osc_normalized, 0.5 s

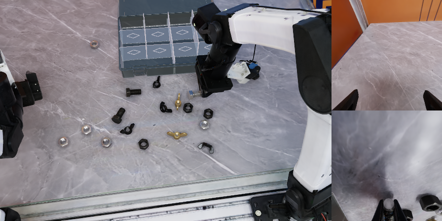R 320 -158 21, -2 16 -99, -100 -9 1, 15. L 385 332 78, 89 25 -37, 22 -97 -13, 95. Camera -101 6 706, 48 -7 -87, -14 -99 0

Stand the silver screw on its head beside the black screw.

[-0.019, -0.157, 0.175, -0.502, -0.160, 0.101, 0.77, 0.000, 0.000, 0.000, 0.000, 0.000, 0.000, -1.00]
